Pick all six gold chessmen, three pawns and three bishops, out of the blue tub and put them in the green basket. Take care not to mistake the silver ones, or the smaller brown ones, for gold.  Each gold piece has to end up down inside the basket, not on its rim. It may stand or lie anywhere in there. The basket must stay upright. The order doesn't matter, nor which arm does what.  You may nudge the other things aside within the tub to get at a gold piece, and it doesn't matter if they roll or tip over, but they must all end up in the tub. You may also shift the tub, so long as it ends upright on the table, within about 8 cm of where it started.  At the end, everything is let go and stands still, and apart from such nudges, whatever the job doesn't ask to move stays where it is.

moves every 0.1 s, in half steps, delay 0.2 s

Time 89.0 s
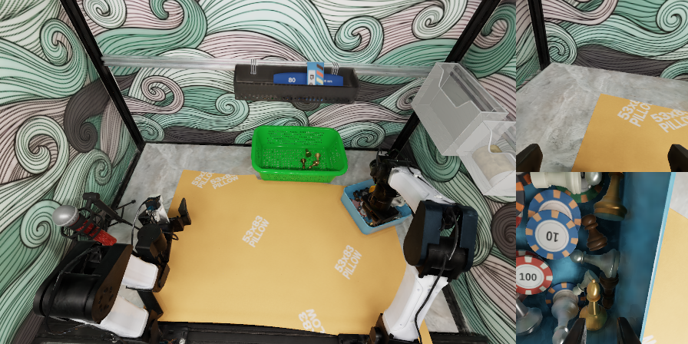C551 R601688350513599493536489407025 L431673361492513599599491509094

R501486506506502499500
R503486504
R503488504
R502492502
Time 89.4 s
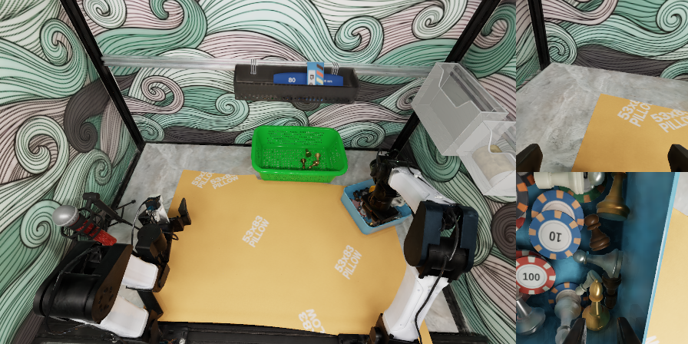C551 R601688351513599495535490407025 L431673361492513599599491509094

R502494502
hold
hold
hold
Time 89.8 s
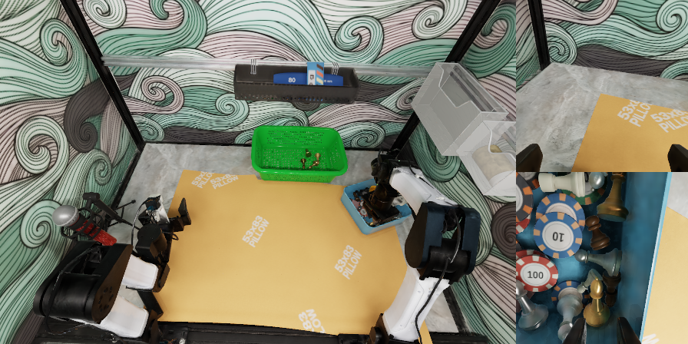C551 R601687351513599496535491407025 L431673361492513599599491509094

R503514504
R507530505
R506542503
R506554497
R501556496
R500554498
R500548498
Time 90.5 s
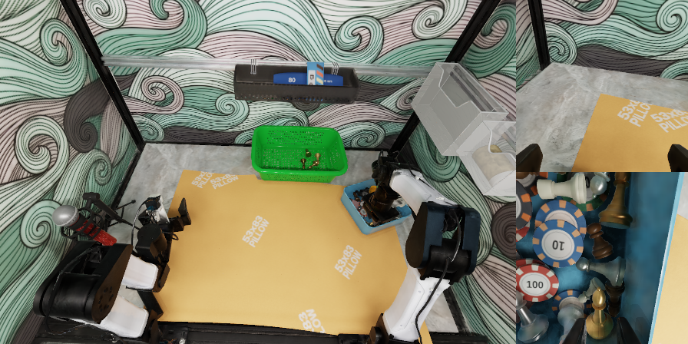C551 R602690352514599498534493406025 L431673361492513599599491509094

R499544496494498501500
R499540494492498501500
R499536492492498501500
R499534490490498501500
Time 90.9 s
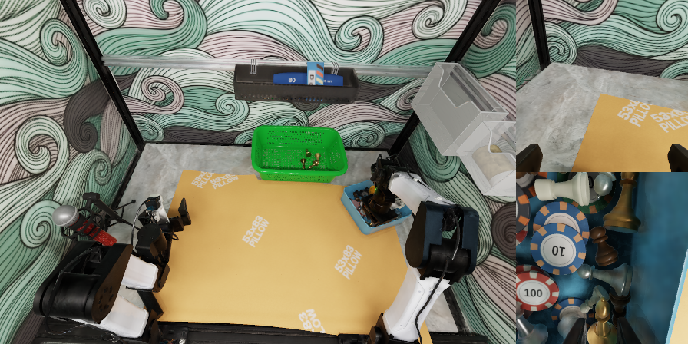C551 R602692352514599500534495406025 L431673361492513599599491509094

R498534488490498501500
R498534488490498501500
R499528490492498501500
R499516494
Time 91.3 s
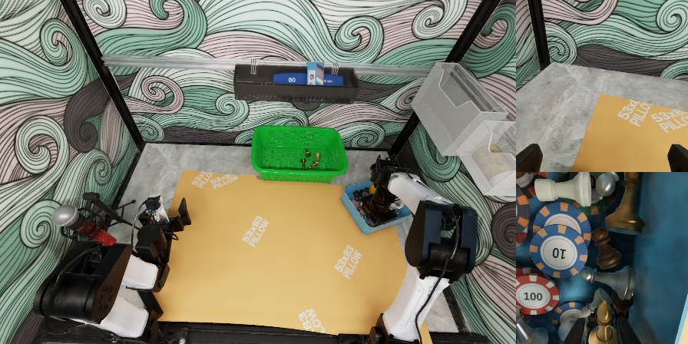C551 R602694352514599499534494406025 L431673361492513599599491509094

R499506492
R499504492496498501476
R499502492496498501476
R499502494496500501485
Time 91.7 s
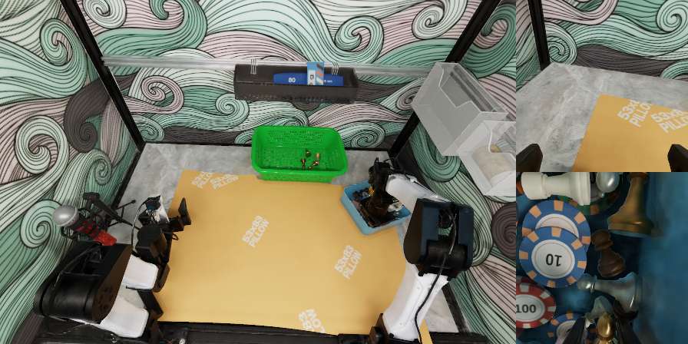C551 R602696352514599498534493406025 L431673361492513599599491509094

R499502494496500501485
R499502496498500500485
R499480496
R500458498
R502432502
